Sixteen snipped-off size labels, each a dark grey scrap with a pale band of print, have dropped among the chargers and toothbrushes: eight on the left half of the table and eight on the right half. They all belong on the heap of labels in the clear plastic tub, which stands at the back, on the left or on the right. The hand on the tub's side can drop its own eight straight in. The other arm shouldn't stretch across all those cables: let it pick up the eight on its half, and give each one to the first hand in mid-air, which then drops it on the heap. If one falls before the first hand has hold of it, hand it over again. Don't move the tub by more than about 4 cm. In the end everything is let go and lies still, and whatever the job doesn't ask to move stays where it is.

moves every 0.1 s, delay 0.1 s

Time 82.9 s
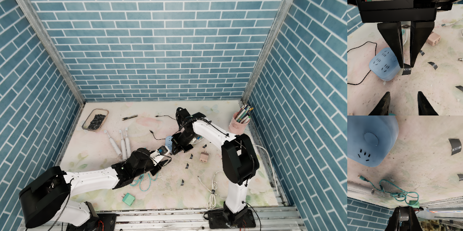C550 R497698357454588485558516420013 L487696350564552557556518419038

R501496500 L506488503503500496500
R501497499 L504491502502500497500
R501497499 L502495501
R501498499
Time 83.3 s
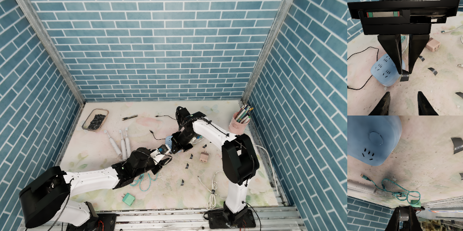C550 R497697357454588485557517420013 L489693351566548558557519420038

R501498499
R501498500
R501498500
R500498500
R500498500
R500498500
R500498500
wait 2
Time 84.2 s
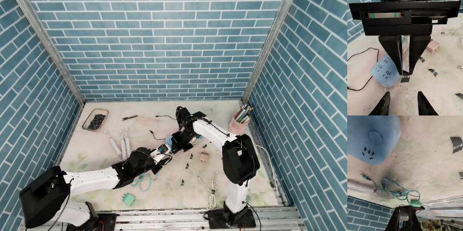C550 R497696357454588486557517420013 L489693351566547558557519420038

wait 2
L500501500
L502502501
L506504503
L511505506
L515506509
L516503511
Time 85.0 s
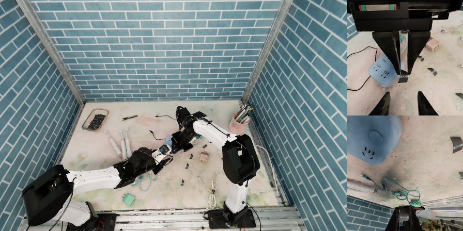C550 R497696357454588486557517420013 L490695352566549557557518420038

L514500511
L512499510
L509498508
L507498506
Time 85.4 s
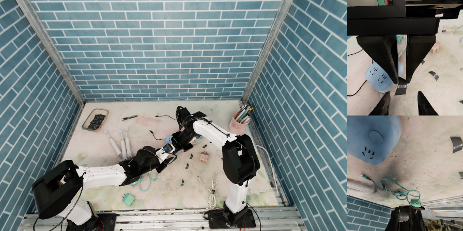C550 R497696357454588486557517420013 L494696354566549557556518420038

L505497505
L504497504
L504497504
L504497504
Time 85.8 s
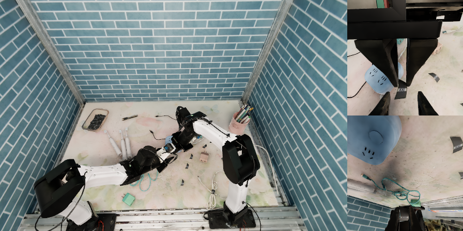C550 R497696357454588486557517420013 L494696354566549557557518420038

L503498503
L501499502
hold
hold
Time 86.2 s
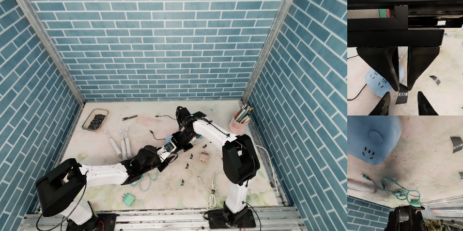C550 R497696357454588486557517420013 L495696355566547558557519420038

hold
hold
L500501500500500501462
L500501500500500501462
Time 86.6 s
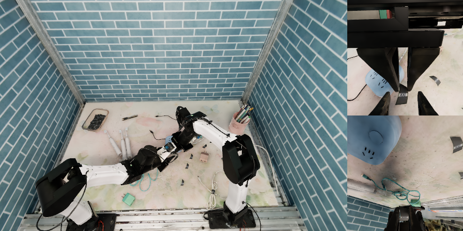C550 R497696357454588485557517420013 L495696355566547558557519420028

L500501499500500500483
L500501499500501500487
L500501498500501500487
L500501499500501500487
R501500502500500500524 L496499498
R503499503500500500524 L493497497
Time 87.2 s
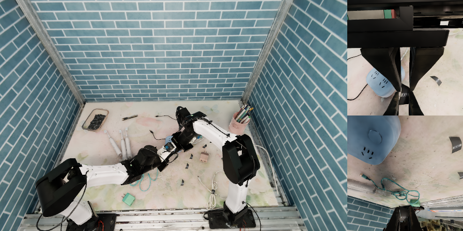C550 R497696357454588485558517420015 L495696356566547559558519420014

R511500505502497498520 L474494502498498501490
R518501506504494495500 L455490506495495501490
R524505505508489490500 L435487517490489502490
R526509503512484485500 L425490525486485503490
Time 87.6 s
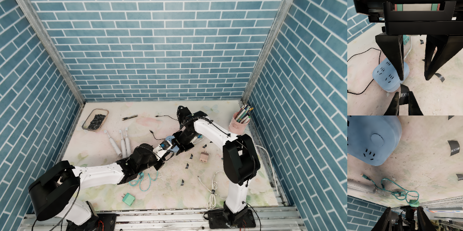C550 R500696358456589486560518422036 L485691359563547562563517424014

R526513498513480482500 L423500528482483505490
R526514496514478480500 L424505528480481505490
R525516491513476479500 L428503529481480503490
R525518488512476478500 L429501529482479501490
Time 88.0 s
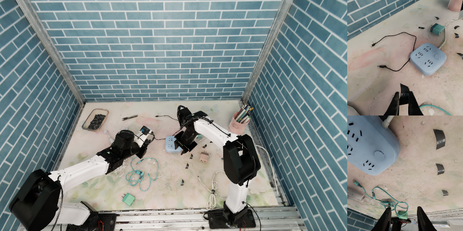C550 R505699359469594491573518434036 L463690371547557567577510437013

R526521488510476477500 L430501531484478500490
R526523489510477477500 L430504533485478500490
R525524491509480480500 L431510533485478500490
R523524492508484484500 L431511533487477500490
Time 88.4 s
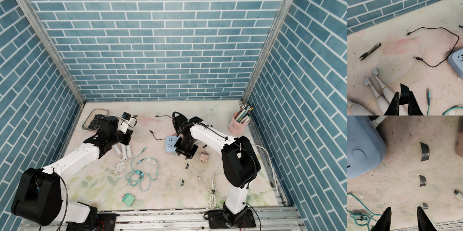C550 R510706353491599494589506455036 L436688387526566570592504462013

R519522496506489489500 L432510535490478499490
R515520499505493493500 L432508537492477499490
R510518501505495495500 L430508539494478499490
R508517502504496496500 L429508540496479499490
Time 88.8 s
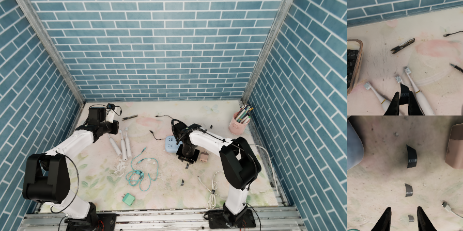C550 R515713350498600495593500462036 L414690401511571570599501485013

R506515503504497497500 L429510540497482500490
R504513503504497497500 L429513540498484500490
R505513503503498497500 L433517540498489500490
R505512502502498497500 L435520539498494500490
